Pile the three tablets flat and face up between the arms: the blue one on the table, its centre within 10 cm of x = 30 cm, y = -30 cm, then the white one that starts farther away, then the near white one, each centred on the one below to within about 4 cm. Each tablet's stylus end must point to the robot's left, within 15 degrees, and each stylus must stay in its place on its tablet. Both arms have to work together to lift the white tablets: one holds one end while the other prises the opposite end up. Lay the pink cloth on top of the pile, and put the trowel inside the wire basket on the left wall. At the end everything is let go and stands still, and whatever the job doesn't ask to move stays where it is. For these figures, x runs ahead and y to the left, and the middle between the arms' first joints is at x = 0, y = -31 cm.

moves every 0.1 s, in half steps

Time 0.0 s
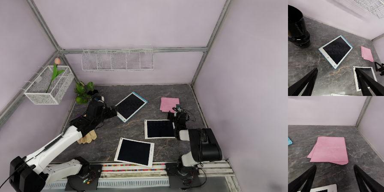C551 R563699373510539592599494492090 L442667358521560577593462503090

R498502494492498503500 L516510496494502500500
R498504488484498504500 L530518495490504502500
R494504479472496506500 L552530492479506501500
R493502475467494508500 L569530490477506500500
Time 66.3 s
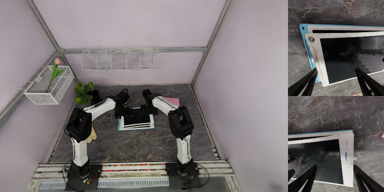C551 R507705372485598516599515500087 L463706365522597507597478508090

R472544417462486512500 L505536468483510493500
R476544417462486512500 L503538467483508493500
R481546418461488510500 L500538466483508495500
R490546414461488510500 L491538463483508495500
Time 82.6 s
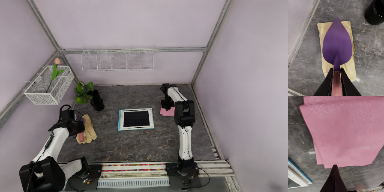C551 R548709383507600494600493495000 L384698335484592536589498545016

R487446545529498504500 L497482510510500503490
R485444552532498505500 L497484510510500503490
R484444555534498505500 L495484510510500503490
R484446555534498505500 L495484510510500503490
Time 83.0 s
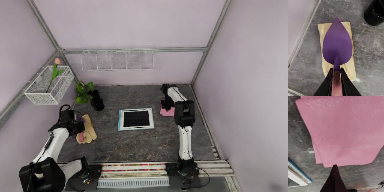C551 R548709382507600493600493495000 L384697335484591537589498545016

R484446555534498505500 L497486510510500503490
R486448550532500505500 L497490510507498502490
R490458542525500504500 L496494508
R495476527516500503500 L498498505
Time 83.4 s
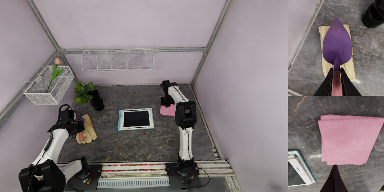C551 R547702387505600505600495495000 L384696336483590539589497545016

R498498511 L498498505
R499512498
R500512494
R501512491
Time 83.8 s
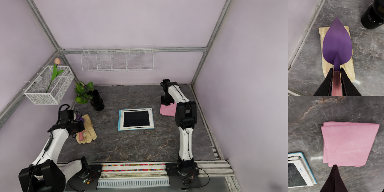C551 R546701390504599510600496495000 L384696336483590540589497545016

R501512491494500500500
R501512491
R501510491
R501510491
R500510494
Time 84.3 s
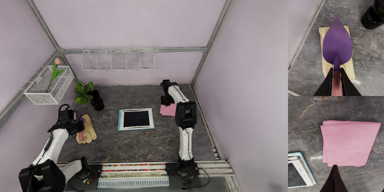C551 R546701389504600509600496495000 L384696337483590540589497545016

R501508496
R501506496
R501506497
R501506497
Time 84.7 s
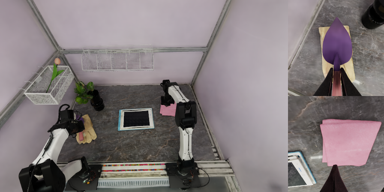C551 R546701389504600508600496495000 L384696336483590540589497545016

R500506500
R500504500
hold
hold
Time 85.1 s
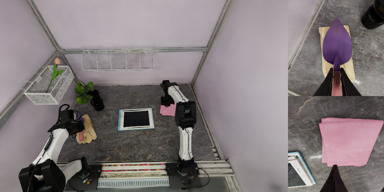C551 R546702388505600507600496495000 L384696337483590540589497545016

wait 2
R507496508506500500514 L510480492505504502490
R514494514511500502511 L520460484510508505490
R521492522518500502527 L532436476517512507490
R524486530525500504518 L540424469520516508490
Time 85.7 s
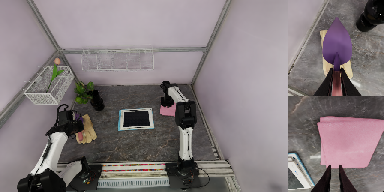C551 R547705388505600507600496495025 L386689335481586548590496543016

R528472537531502504510 L540426464516516509490
R528458543536502504520 L540432462513516508490
R528452547538500505520 L537434461512516509490
R526454548538500505511 L533438462510514509490
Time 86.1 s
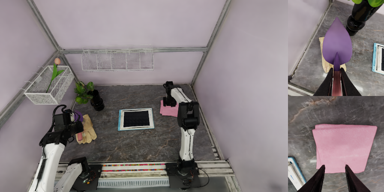C551 R552705391503599516600498494049 L393675332483578560594495534016

R525464544536500506518 L528432471512512509490
R524468542534500505518 L522428477512510509490
R520468544534498505509 L515428484512508509490
R514478539529498504500 L510426492509506507490
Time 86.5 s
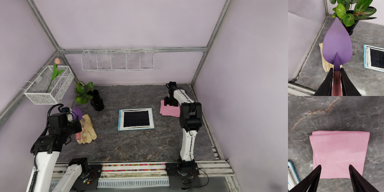C551 R555706394501597525600500493067 L397662330485571569596495527016

R509488535524498502500 L504424501509506507490
R505494530520498501500 L500426506508504505490
R502496529518500502500 L500428513506506506490
R503504525515500501500 L501430515506506506490
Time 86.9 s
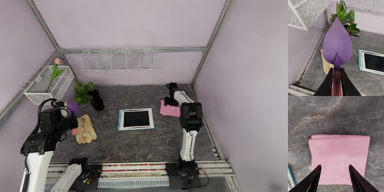C551 R556708395501596529600501494067 L397649331484566574596494526016

R501510521513500502500 L501430515507508508490
R502504518511500500483 L502428516509508507490
R502500518511500500483 L502426516509510507490
R502496518509500501491 L504426518509512507490
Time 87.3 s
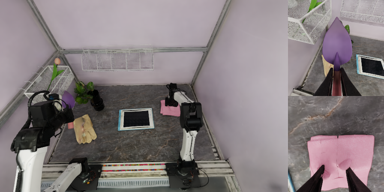C551 R555709396500595531600502494051 L396635334484560578597495524016

R504496516508500499483 L504426518509512507490
R503496514508500499483 L504426518509510507490
R505498513506500500491 L504428518507510508490
R505498509506500498483 L504436516506510506490
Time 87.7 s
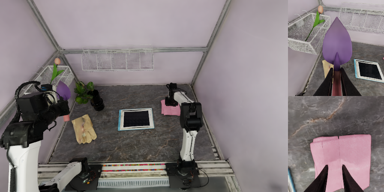C551 R555709397499594533600503494031 L396619338485553583598496520016

R505498507504500499483 L505448513504510505490
R505500502502502499490 L505462509502510506490
R504500501502502499493 L506470506502508506490
R504500501502502499493 L506478504502508506490
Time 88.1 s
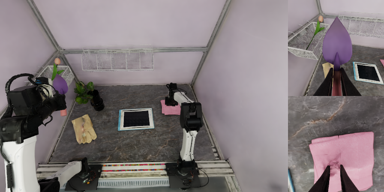C551 R555709398499594534600503495025 L396611340486550585598496518016

R504498501500502500493 L505482502501506504490
R504498501 L506484504501506504490
R504496501 L503490503499506504490
R504492501500502500476 L505498502499506504490
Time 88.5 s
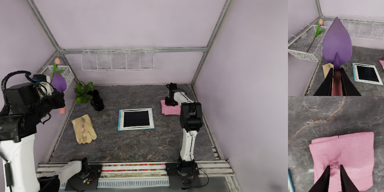C551 R555709398499594534600503495024 L396608341487549586598496517016

R504486499 L504502501499506503490
R504480499 L504504499
R506478498 L504504501
R504478499 L504504501499504503490
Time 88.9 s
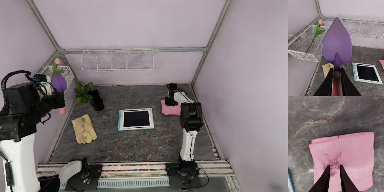C551 R555709398499594534600503495024 L396609341487549586599497517016

R504478499 L503504501
R503480497 L503504501
R503480497 L503504501
R501480497 L501504502
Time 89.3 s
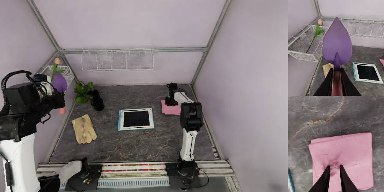C551 R555709398499594534600503494024 L397609341488549586599497516016

R501480497 L501504502
R500482500 L501504502
R496484501 L501504502
R495486504 L501504502
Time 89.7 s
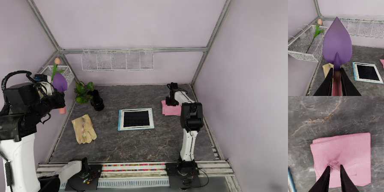C551 R556708397500595532600502493024 L397609341488549586599498515016

R494490506
R494492506
R494496506
R495498504
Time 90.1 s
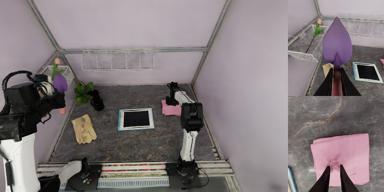C551 R556707397500594533600502493024 L397609341488550586599498515016

R497500503
hold
hold
hold
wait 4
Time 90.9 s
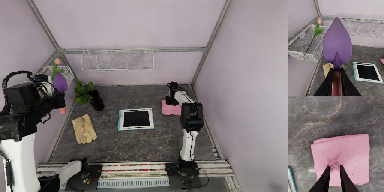C551 R556706398500594534600502493024 L397609341488550586599498515016

hold
hold
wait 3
R499494503 L479488514503502503490
R498486507 L458476526508506504490
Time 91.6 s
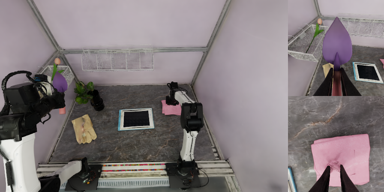C551 R556706398500594534600502494024 L395609341487550586599497517016

R498478511 L441462536513510506490
R498476511 L445448548516518509490
R498484507 L454438551520526510490
R497498499491500499490 L478444538519526510490
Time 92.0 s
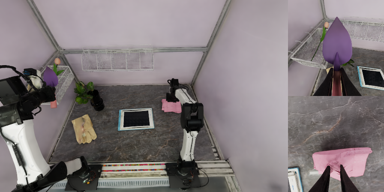C551 R556700402500592538600503494024 L383607348486549586598497518016

R498504494489500500490 L477442532521524511490
R497508491487500500490 L472438534521524511490
R497506492487500500490 L453434540522520513490
R497512492489500500490 L464446536517518511490
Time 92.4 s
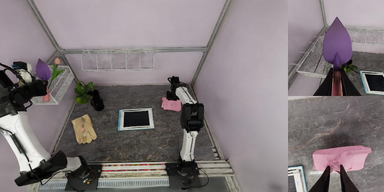C551 R556695403500592539600503494024 L374601354490542590599498512016

R496514489487500498490 L470458541517520511490
R496516484487500498490 L469458543520520510490
R495508487487500500490 L455454552523518511490
R496512489489500500490 L464458543521516511490
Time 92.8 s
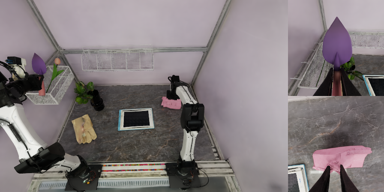C551 R556692402500592538600503494024 L365598363495536593600499506016

R496508489489500500490 L466468548523516511490
R495504487489500500490 L468474552525516510490
R493498488491500499490 L462476565529516511490
R494502489491500499490 L465486555522512507490
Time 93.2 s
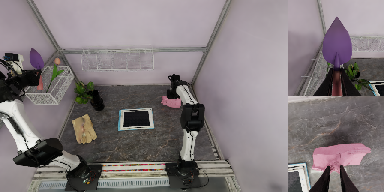C551 R556690402500593537600503493024 L361596370499527596600502501016

R493498488491500499490 L470514551508512505490
R493490488491498499490 L477532542498514507490
R493488488493498498490 L483540536493514509490
R493486488493498498490 L489556534485516512490
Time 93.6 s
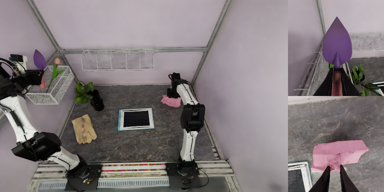C551 R556687402500593537600503493024 L354604379503529596600501496016

R492484484491498499490 L495564527481518513490
R493482486493498498490 L504550518483516512490
R491492488493498498490 L509554512477516513490
R493504488493500498490 L510558511472516512490
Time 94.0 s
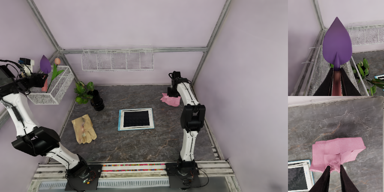C551 R556683401500593537600503493024 L352614383507539592599505491016

R493508488493500498490 L511542507478514510490
R495508491 L507552502475510507490
R495508493 L508554497477508506490
R495508493 L508540497481508507490
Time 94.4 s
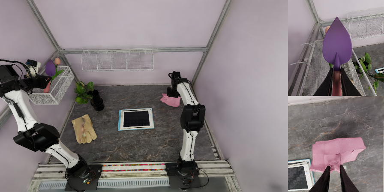C551 R555684401500593536600503493024 L352620384509548588599507487016

R497506492 L508540497483506506490
R499506496 L506534498487504505490
R502504499 L506532498489504504490
L506528498490504502490
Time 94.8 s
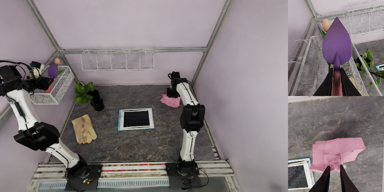C551 R555684400500594534600502493024 L353625384509553584599508485016

L506526498492504501490
R501504502 L506526498492504501490
R500506500 L506530500490504502490
R500506500 L506528500492504503490
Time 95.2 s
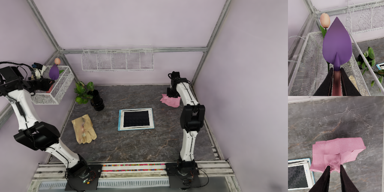C551 R555684400500594534600502493024 L353628384508556583598508485016

R501506502 L506528500492504501490
R500506500 L506522498492504501490
R500506500 L506506498
R500506500 L506504498
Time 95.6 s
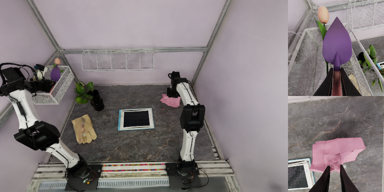C551 R555684400500594534600502493024 L352631384508558581598508484016

R500506500 L506504500
R500506500 L506502500
R500506500 L506502500
R500506500
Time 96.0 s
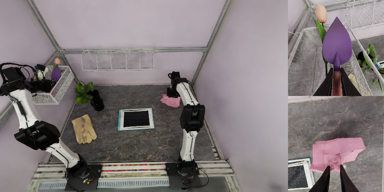C551 R555684400500594534600502493024 L353631384509559580598508483016

R500504500
hold
hold
hold
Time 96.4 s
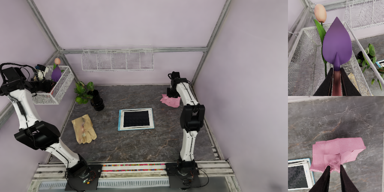C551 R555684400500594534600502493024 L353631384509559580598508483016

hold
R480500492 L500498500502500499514
R460498483 L500498500502500499508
R434496471499498498490 L500498500502500499514
R419484464 L500498500502500499505
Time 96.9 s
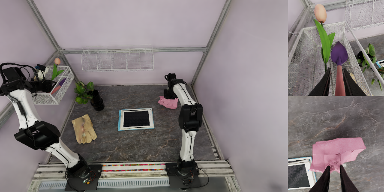C551 R550687398501595531600501494024 L353631384509559580598508483027

R426468465 L500498500502500499505
R430454466508502499490
R435450466508504499490
R440456464508504499490
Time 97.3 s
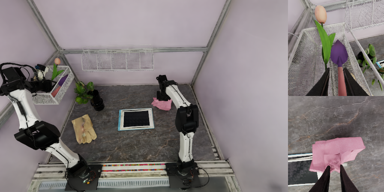C551 R534686393500595531600500497024 L353631384509559581598508482032

R438464457504504499490 L502496499
R437466450504506499490 L502490499
R442466453504506499490 L501484497
R442468446 L501476497
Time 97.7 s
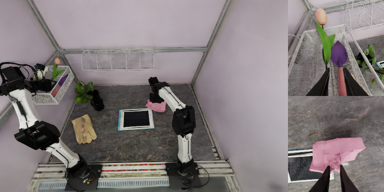C551 R522685387501595531600500498024 L353629384509557581598510482032

R445470441502504499490 L501476497501500497500
R452472443 L503482497
R450474439 L504480494502498493500
R450474439 L504474494505498492500
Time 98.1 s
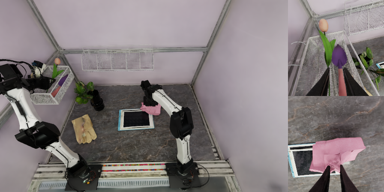C551 R512685380501595531600500499024 L354624384509555583598511482032

R455476440502504499490 L504470492507498491500
R451474441 L502456489514496493500
R453476440 L501442485519496493500
R455476442502504499490 L500436483521494494500
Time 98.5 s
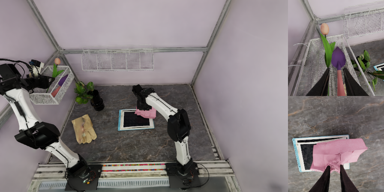C551 R499685371500595530600500501024 L354621384511551585598507483032

R453480440 L509420465523490494505
R452484443 L518412451525486493505
R454486451501506497490 L521410446523486494500
R463502469 L526412437521482494507
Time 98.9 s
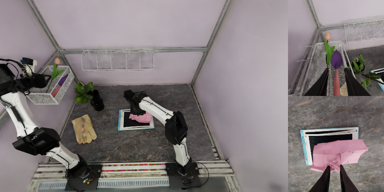C551 R489685362499595530600500502024 L357611378508542590599505488038

R473518489501506497490 L527422435519480493507
R481532500501506497490 L526440431513476489500
R487538511 L527450427507472489511
R489540517 L527460422501468491511
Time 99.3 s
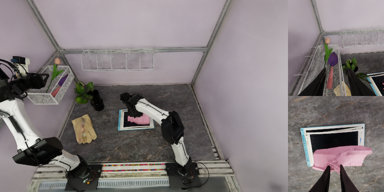C551 R485689361500596529600500500024 L363602369504535593600502495048

R492542520 L527474422497466491505
R495550527 L517490443492474490500
R498550530 L503504467493480492500
R501538527 L491514488491486493500
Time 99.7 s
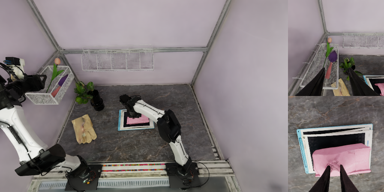C551 R483697363500596529600500500024 L367597360495534594600500506053

R505534526 L490514495492490495500
R509540518 L492512495494492496500
R509544514496498495490 L492508496495492498500
R510546505493498492490 L493504498497494499500
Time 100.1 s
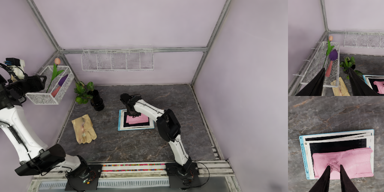C551 R482698368499594534600502498024 L366599359492537593600498509053

R511548502493498492490 L496502499
R511552502491498493490
R510556503491498493490
R511560500490498491490
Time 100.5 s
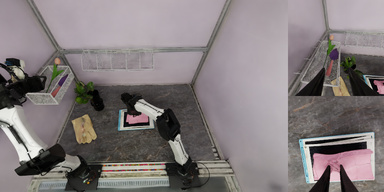C551 R482699370498594535600503497023 L366599359491538592599498511053

R511562496488496491490
R512544491491496493489 L502496499
R512538491491496493489
R511538490491496493489
